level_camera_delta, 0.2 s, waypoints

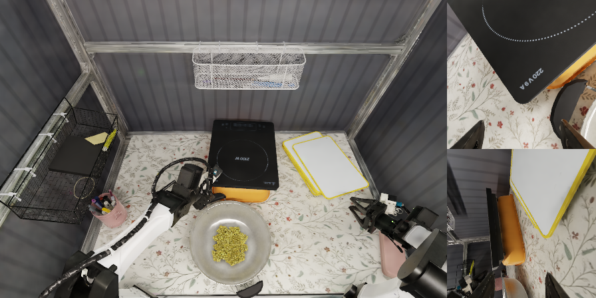R 462 770 354, -54 32 78, 22 95 -24, 45. L -84 728 407, 21 73 65, 67 38 -64, 70. Camera 878, -1 78 62, 100 1 0

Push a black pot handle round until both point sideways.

R454498466496484502505 L520497489493513514494
